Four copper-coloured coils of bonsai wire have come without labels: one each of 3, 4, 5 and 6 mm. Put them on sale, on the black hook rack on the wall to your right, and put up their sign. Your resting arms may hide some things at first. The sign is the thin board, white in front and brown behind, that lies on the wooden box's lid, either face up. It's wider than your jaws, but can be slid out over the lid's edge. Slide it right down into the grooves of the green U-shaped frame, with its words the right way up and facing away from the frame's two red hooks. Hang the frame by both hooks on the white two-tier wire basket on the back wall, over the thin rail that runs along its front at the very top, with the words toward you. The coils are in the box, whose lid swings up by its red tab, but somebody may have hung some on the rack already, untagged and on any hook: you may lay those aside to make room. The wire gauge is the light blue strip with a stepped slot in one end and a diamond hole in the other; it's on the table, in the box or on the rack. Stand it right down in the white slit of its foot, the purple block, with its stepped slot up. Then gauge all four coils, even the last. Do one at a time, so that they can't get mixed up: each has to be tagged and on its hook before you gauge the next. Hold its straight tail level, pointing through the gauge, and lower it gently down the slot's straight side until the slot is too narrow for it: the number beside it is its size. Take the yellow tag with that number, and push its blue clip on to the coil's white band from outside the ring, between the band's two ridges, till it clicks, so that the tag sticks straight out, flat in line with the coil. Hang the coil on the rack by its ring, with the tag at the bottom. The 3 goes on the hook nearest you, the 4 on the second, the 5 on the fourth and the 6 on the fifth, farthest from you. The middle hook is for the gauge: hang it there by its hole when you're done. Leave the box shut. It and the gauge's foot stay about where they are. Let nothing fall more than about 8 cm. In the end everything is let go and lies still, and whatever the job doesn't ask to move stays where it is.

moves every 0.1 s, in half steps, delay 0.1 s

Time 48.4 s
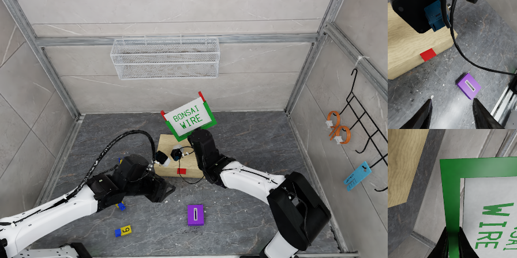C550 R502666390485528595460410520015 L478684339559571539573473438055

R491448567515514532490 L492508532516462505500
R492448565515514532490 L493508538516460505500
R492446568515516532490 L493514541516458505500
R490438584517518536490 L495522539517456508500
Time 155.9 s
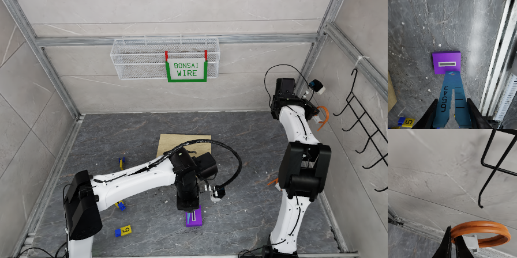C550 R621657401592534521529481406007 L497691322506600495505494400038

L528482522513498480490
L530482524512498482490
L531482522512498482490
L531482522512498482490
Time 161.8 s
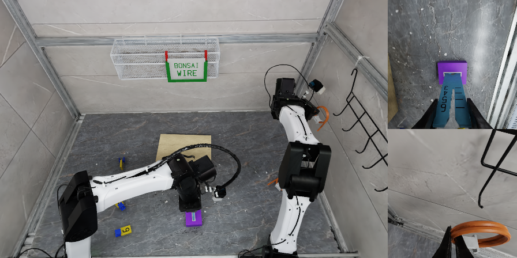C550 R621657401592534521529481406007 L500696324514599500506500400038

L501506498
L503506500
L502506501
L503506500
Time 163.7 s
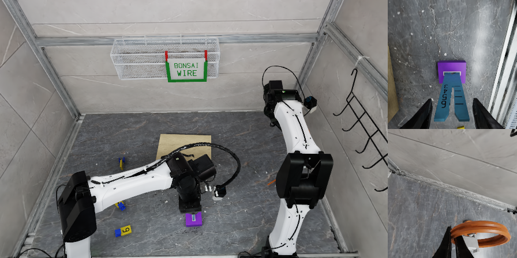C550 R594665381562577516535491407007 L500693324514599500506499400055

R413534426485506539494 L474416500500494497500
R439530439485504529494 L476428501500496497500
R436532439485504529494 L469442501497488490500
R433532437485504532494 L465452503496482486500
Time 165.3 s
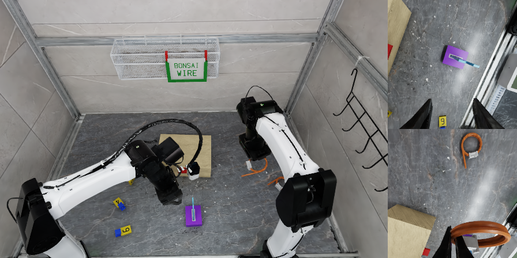C550 R552674357511599506535502406007 L485682327532595496539483409055

R416528439482504532494 L478468508497474478500
R433524447485504526494 L484468508499480482500
R431522448485506526494 L485466509499480479500
R429524449485506526494 L485466509499478479500
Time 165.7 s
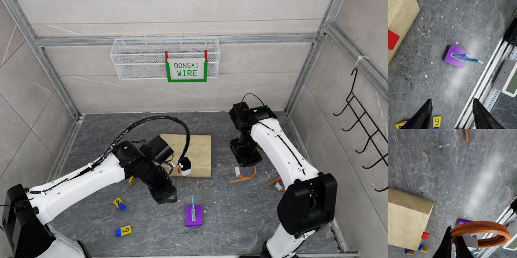C550 R541676352498600503535504406007 L481681328538592498548478415055

R415526443485504529494 L477468510497474478500
R433522452484504523494 L485466509501480480500
R432520454484506523494 L485466509499480479500
R428520456484506523494 L485468509499480479500
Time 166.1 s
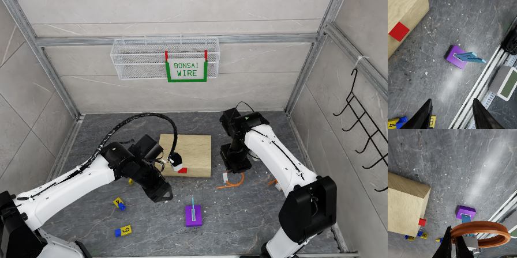C550 R530678347487599501534505406007 L477679329544590500556472422055

R416524449483504525494 L479470511497476478500
R432518454485504519494 L485468509501482480500
R437530463486506517494 L485466509499480479500
R444540468487506513494 L485468509499478479500
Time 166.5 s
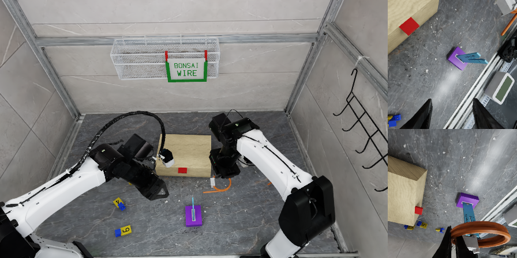C550 R519680343477597499534507406007 L474678330550587502563465430055

R444548468488506511494 L480470509499478479500
R453542473488504508494 L485470509501482480500
R472530480489504507494 L484466510500478477500
R487522484489504504494 L483468512500476477500
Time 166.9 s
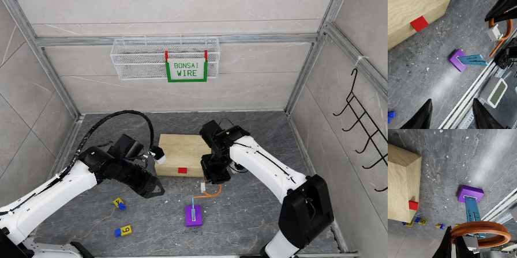C550 R511684341472596499533508406007 L470677332555583505568459439055

R498522483487504500494 L479468511499476479500
R501522480486502499494 L490468510502484481500
R502522478487500497494 L494470508502486484500
R503522477487500497494 L492472507502488484500
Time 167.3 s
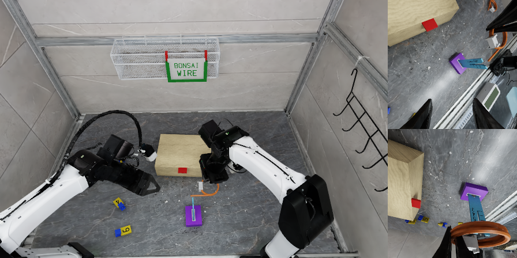C550 R510684341471596499531508405007 L466676333559580509572453449055

R503520480487500497494 L488472508502486484500
R501516486491500498494 L487470510504486482500
R500510490494500498494 L488470508504486482500
R502508491 L492472507504488485500
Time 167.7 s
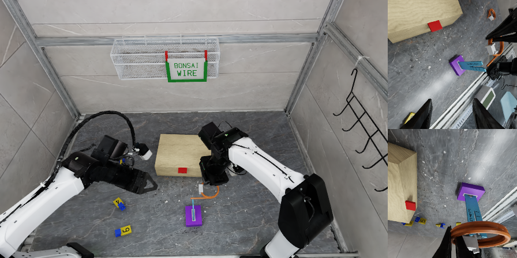C550 R511686339471596495531505405007 L463675334562577512573448456055

R502504497 L498474506504494488500
L502476504507498491500
L503478505508500493500
L503478502508500493500
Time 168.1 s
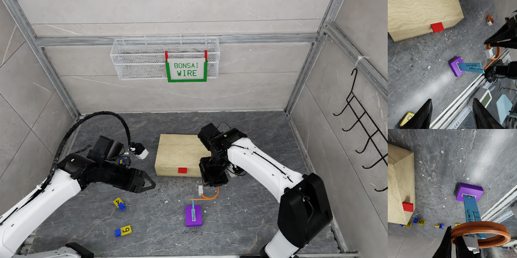C550 R510687339472596495531504405007 L463675334563576513574446459055

L503478502508500493500
L502480504508500493500
L502486504507500495500
L502492504
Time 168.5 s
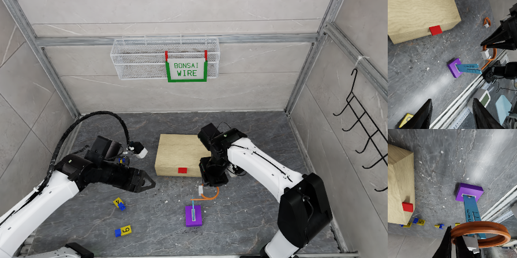C550 R510687339472596495531504405007 L463672334566574516572445458055

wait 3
R496504499500498500494
R491510498500496500494
R488514496500494500494
R485518493500492500494
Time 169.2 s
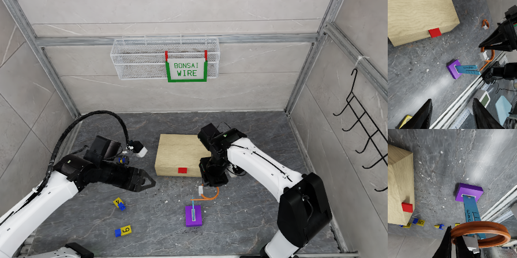C550 R510688338473596493532502405007 L463672334566573516572445457055

R485518496502492501494
R487518500503494502494
R490520503505496504494
R490522503505496504494
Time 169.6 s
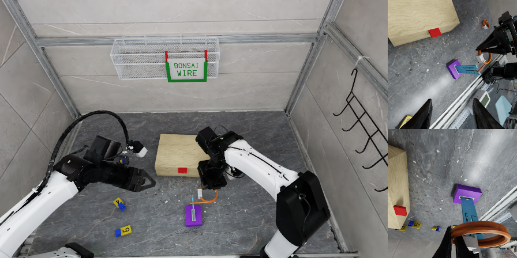C550 R510691337473596492533501406007 L463672334566573516572445457055

R489522504505496504494
R488518506505496504494
R488520506505496504494
R489522504503496502494
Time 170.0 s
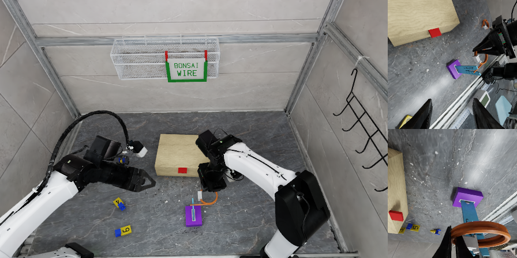C550 R510694337473596492533502406007 L463672334566573516572445457055

R492516504
R492514504
R492514504505496504494
R493514502503496502494
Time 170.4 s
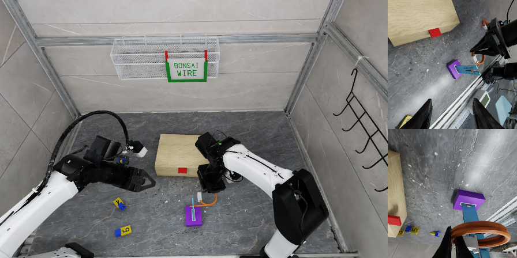C550 R509697337473596492533502406007 L463672334566573516572445457055

R493516502
R492514504505496504494
R492514504503496502494
R493512502
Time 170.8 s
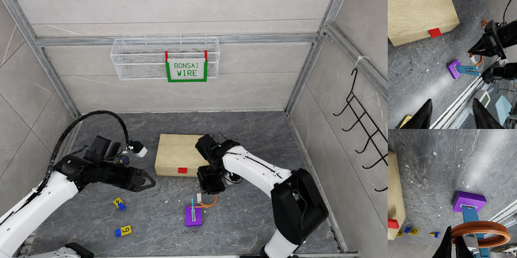C550 R508699337471595492533502406007 L463672334566573516572445457055

R499510502
R500510500
R500510500
R500510500
R500510500
R500510500
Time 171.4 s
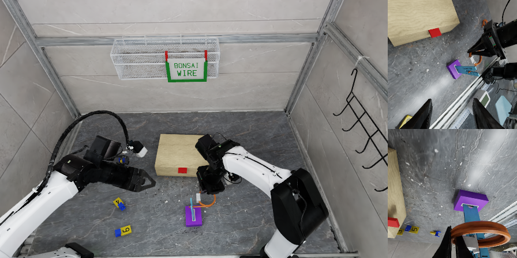C550 R508699337471595492534503406007 L463672334566573516572445457055

R500510500
R501508498
R501508498
R501508498
R501508498
R501508498
R503506500 L482522514504496508476
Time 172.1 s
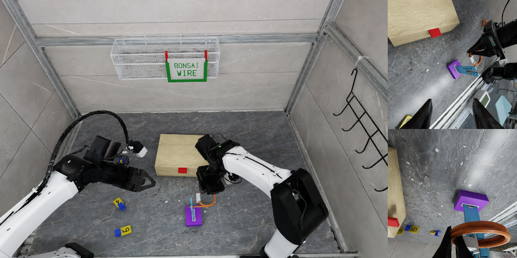C550 R508699337470595493534503406007 L463672334566573516572445457055

R503502500 L463544527509492517476
R504498498 L450562534511490524487
R506496499 L442576538512488530500
R506494499 L439576541514488531500
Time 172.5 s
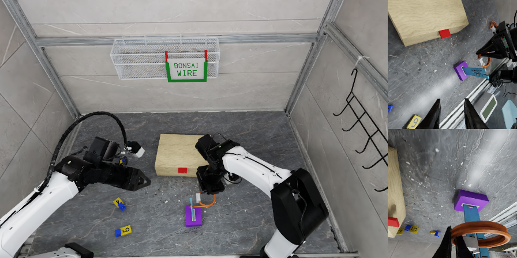C550 R508699337470595493534503406007 L458678338559577521578452460032

R507490498 L440576544516490531500
R510488500 L437578547516490531500
R514484501 L436580549517490534500
R517482501 L439576548517490534500
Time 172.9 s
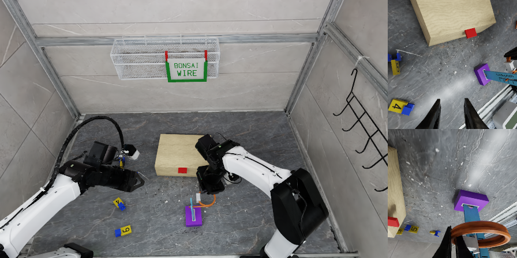C550 R508699337470595493535504406007 L449688343547583530586465463032

R522480502 L439574548517490534500
R526478500 L436574549518488532500
R528476500 L436572549518488532500
R531472499 L434572547517488534500
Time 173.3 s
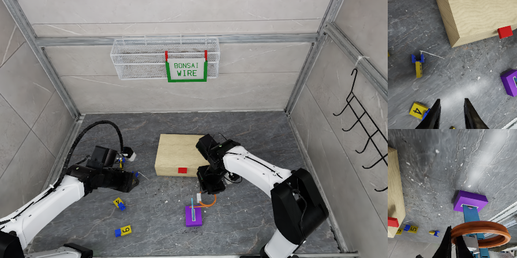C550 R509699337471595492536503407007 L441699349534586537592479466032

R530470501 L435570550518488535500
R527466501 L435568550518488532500
R532448502 L450548537514492524500
R534430502 L467526525512496517500
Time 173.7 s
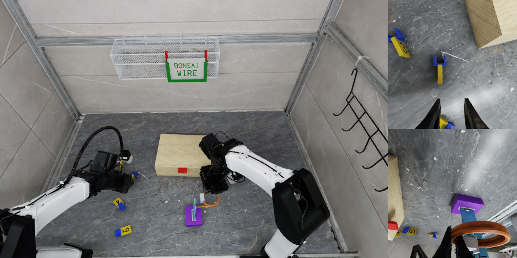C550 R513699337473596490536501407007 L433709355520588544595493471032

R516404515513494506494 L482508516510498510500
R493386528523486510494 L487508507504500508500
R485400526524486511494 L488512498501500508500
R476416530527480514494 L488514496499500507500
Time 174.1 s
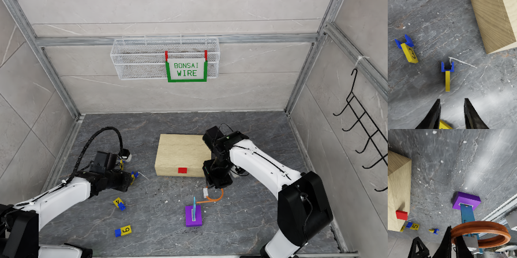C550 R513688341472596495540507409007 L432708357519586548595496470032

R470426532530474514494 L488514496498500506500
R455426544539468515494 L492510497
R447426555544464519494 L496506499
R444438561546462519494
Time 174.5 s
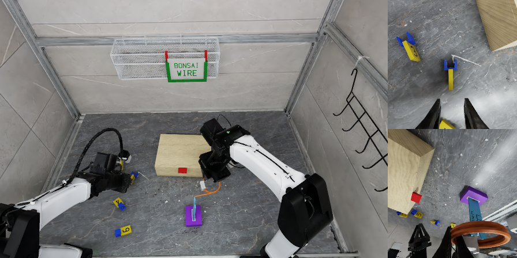C550 R509682345468595503552520417007 L431709357516587547596498470032

R442442567546462519494
R439446571548462520494
R434444573549462521494
R434446573551462523494
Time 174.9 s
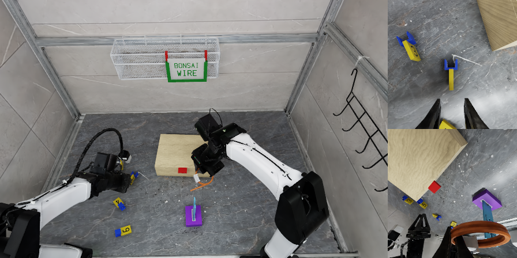C550 R502681352462592511565535432007 L431710357516587547595498470032

R437446570548464523494
R444448561542470521494
R451454553537476521494
R454456545532480520494
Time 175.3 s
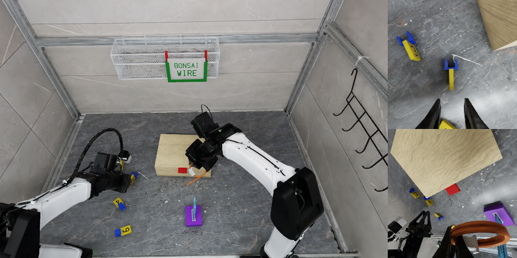C550 R497681358457588519572546448007 L431710357516587547596498470032

R459460539529482521494
R464468533524484519494
R468474528520486516494
R469476526519488515494
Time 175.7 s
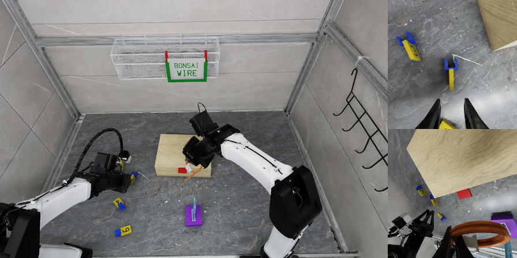C550 R494681362452585523574553457007 L431710357516587547596498470032

R469476526519488515494
R471472523518488516494
R475468521516490515494
R478466518513494516494
